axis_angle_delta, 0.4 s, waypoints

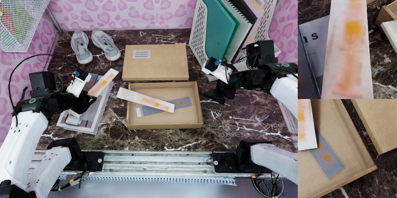R 248 -190 161, 36 60 -72, 91 -40 13, 89. L 224 264 119, 59 -36 -72, -52 -85 1, 42. Camera -119 1 713, 49 5 -87, 2 -100 -4

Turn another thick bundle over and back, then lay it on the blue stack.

right position: 0.2 0.0 0.1; rotation: -0.02 -0.97 -0.26 0.6; gripper: 8.9
left position: -0.4 5.6 -1.6; rotation: -0.02 -0.09 1.00 20.7; gripper: 2.5
